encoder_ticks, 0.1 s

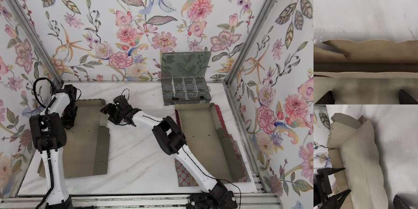R joints 41 156 124 -1 -20 77, 498 185 39, 38 77 -51, -23 -46 -86, 69. L joints 4 144 122 -66 -20 -86, 481 395 19, 0 34 -94, 100 0 0, 80. Camera -108 -28 900, 60 -8 -79, -11 -99 2
2509,3818,3461,2036,1820,2930,69,2090,3690,3431,1294,1825,1068,80

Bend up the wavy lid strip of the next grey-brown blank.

2515,3836,3491,2024,1824,2931,70,2089,3692,3415,1311,1826,1067,80
